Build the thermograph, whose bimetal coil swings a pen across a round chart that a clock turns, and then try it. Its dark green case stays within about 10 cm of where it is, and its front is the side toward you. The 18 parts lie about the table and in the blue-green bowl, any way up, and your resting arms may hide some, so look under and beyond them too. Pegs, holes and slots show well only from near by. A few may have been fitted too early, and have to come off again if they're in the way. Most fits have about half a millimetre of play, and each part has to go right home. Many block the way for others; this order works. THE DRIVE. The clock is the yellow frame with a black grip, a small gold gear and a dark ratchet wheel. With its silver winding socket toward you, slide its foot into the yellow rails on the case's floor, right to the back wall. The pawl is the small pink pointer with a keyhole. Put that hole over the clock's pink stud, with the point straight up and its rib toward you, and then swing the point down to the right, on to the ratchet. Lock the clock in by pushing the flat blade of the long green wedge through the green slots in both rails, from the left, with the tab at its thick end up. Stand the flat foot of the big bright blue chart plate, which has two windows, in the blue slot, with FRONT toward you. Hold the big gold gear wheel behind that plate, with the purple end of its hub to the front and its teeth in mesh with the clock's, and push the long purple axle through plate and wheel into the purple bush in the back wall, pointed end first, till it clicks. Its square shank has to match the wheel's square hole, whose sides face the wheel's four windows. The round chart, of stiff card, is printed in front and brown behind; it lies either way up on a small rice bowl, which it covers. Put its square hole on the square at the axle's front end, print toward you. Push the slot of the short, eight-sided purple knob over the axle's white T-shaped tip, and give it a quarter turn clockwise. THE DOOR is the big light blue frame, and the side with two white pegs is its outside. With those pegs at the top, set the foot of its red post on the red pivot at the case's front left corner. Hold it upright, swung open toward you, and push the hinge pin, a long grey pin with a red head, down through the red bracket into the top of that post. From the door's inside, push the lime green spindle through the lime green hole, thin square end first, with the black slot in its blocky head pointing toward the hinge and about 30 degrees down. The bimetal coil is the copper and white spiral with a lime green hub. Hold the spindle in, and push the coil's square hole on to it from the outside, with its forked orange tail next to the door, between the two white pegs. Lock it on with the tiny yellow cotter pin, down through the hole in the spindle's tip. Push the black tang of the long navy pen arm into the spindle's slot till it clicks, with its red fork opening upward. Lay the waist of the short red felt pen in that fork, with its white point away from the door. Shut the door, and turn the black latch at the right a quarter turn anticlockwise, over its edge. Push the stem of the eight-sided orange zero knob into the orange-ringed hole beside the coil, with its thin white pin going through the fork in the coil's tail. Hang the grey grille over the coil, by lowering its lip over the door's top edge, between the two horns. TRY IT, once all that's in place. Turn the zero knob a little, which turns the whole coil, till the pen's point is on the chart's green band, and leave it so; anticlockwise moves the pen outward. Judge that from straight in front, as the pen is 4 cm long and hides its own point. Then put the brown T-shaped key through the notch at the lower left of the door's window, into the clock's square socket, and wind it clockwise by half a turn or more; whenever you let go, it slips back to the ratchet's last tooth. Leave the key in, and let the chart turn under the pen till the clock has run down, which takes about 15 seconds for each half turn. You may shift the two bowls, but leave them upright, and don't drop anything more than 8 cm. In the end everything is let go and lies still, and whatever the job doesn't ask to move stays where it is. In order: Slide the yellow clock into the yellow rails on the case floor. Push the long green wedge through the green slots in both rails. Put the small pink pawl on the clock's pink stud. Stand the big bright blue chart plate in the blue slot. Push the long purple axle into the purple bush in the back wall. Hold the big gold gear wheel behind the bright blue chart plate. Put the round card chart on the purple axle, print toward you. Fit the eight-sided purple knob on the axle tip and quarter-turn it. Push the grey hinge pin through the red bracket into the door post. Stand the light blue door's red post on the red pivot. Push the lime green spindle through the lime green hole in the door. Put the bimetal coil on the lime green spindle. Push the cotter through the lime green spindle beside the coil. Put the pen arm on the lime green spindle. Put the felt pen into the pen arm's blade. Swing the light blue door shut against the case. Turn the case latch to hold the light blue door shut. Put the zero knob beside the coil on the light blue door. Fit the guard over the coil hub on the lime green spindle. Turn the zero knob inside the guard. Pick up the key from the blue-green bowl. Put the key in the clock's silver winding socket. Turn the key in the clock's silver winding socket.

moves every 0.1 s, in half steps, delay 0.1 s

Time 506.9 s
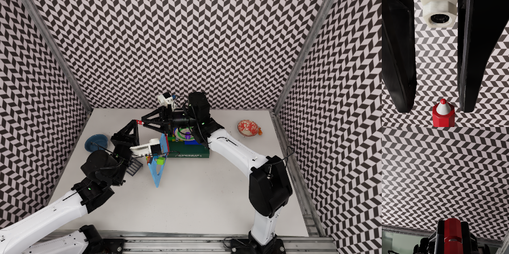C550 R458622355401498488496599515030 L451623356515486598495599515012

R491506505
R497506505
R497508505
R498508504
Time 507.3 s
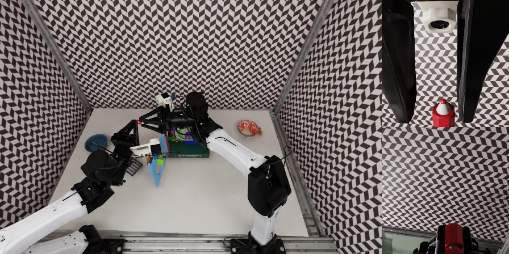C550 R456622355401498488496599515030 L451623356515486598495599515012

R498508504
R497506503
R498506501
R498504501
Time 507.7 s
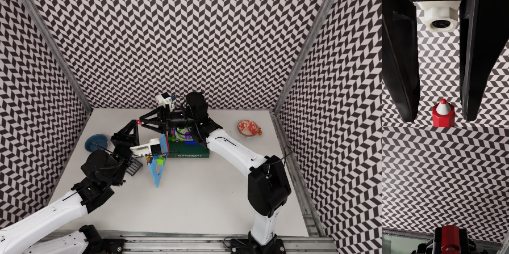C550 R456622356401498489497599515030 L451623356515486598495599515012

hold
hold
hold
hold
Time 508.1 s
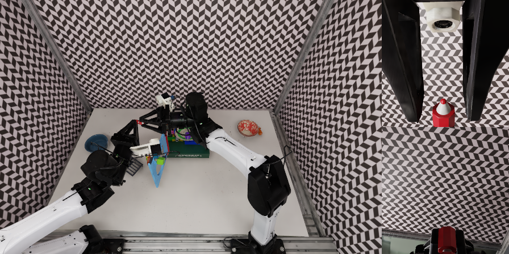C550 R456623356401499489497599515030 L451623356515486598495599515012

hold
R499500498500498500470
R499500498500498500470
R499498498501498502488
R499498498501498502489
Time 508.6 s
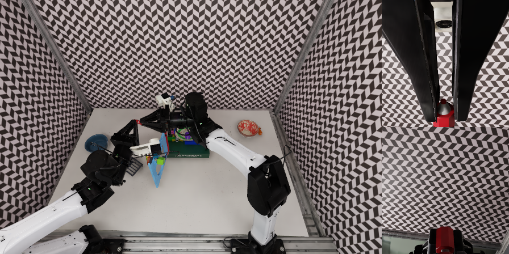C550 R456623356401499489497599515012 L451623356515486598495599515012

R499498498501498502489
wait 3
L502500499501500502518
L502500499501500502518
L502500499501500502515
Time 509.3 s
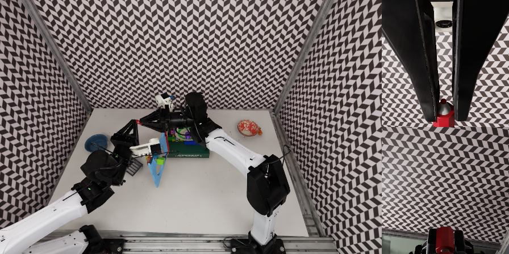C550 R456623356401499489497599515012 L451623356515486598495599515021

hold
hold
hold
hold
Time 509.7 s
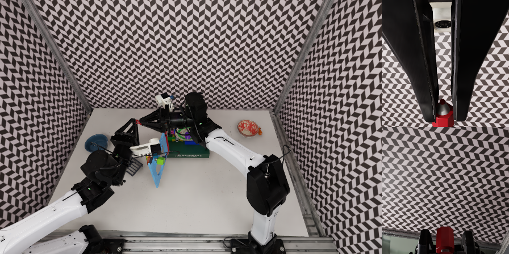C550 R456623356401498489497599516012 L451623356515486598495599515028

hold
hold
hold
hold
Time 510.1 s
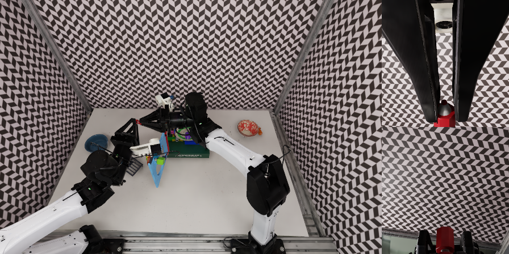C550 R456623356401498489497599516012 L451623356515485598495599516028

hold
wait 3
R523504499507498499490 L488514486494494502500
R547508499513496500490 L476526473490488504500
R557518501521498497490 L487540451483496504500
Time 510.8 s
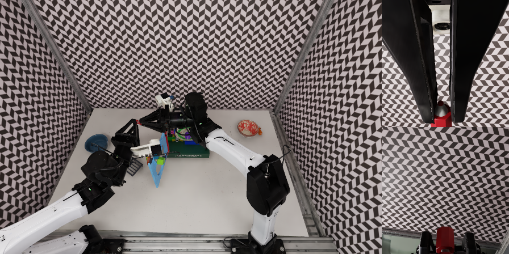C550 R456623356401499488497599516012 L451624355515486598494599515028

R562526504529500496490 L496546437480506504500
R554522501531500497490 L507550438479514503500
R553530497540500494490 L504550468469514501491
R556542497544500493490 L502548496457510500491
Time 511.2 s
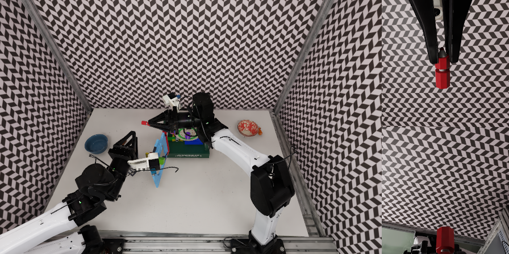C550 R463627358401501488498596527012 L452628345520493598494599509027

R560552499550502491490 L502542517448510498495
R561554500553502491490 L503530521447512493500
R560554499556502491490 L506534522445514492500
R560554499557500490490 L509542519441516493500
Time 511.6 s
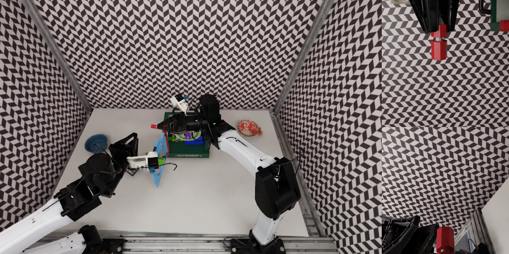C550 R470633359401507490502588548012 L452632348523513597495599488020

R558554500557502490490 L510546518439516494500
R559552501557502490490 L510542515441516493500
R552554502557502490490 L509540511440516491500
R546552505559504491490 L509538508440516491500
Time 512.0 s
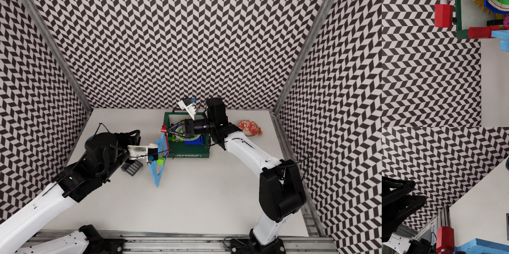C550 R478641361401514495506572570012 L452637354527537589495593462020

R536554505559504491490 L509536508440514491500
R529556506557506490490 L510536505440514491500
R522552510560506490490 L507538502440514491500
R518550511562506492490 L506536500440514491500
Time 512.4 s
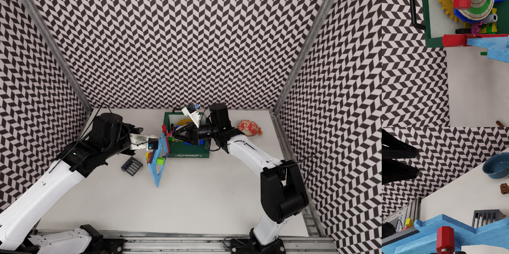C550 R481650362402518499509552585012 L453641360532559575495580440020

R515550511562506492490 L504534499440514491500
R512550511562508492490 L505532496438514493500
R509556508556506491490 L505526506444512490500
R510560505547506491490 L506520516450510491500
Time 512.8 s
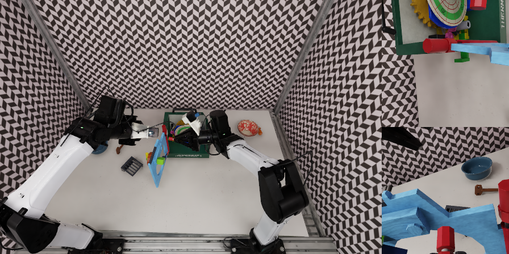C550 R483658364403522507513527595012 L453645365536575556495562421020

R507560502545504490490 L506522522454510492500
R504560502540504492490 L506524522457510493500
R503552500533502492490 L505524506465510493500
R503544503523502493490 L501530486471508494500
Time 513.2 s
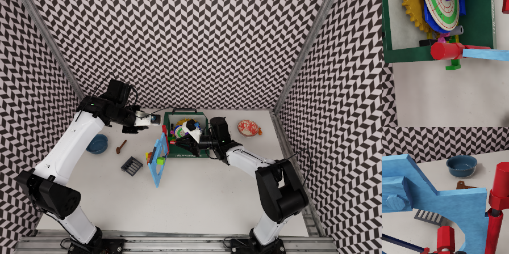C550 R483665364403523513515506599012 L454648375539582541495547412020

R503536500516502494490 L499530472478506496500
R504532499510502494490 L498526473483506496500
R505534496506502495490 L496530477485504497500
R505536493503502495490 L497524481489504496500
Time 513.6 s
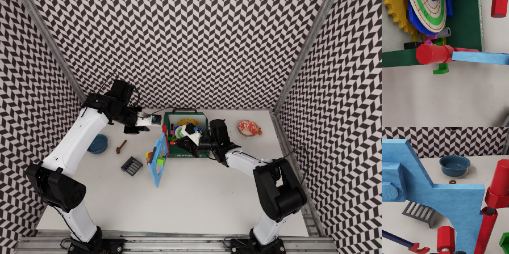C550 R483667365404522516515496599012 L455653374540585533493539408020

R505538493 L498518486490502495500
R505538493 L497514487493502495500
R505536493500500494490 L497510487493502495500
R505534493 L497508487493502495500
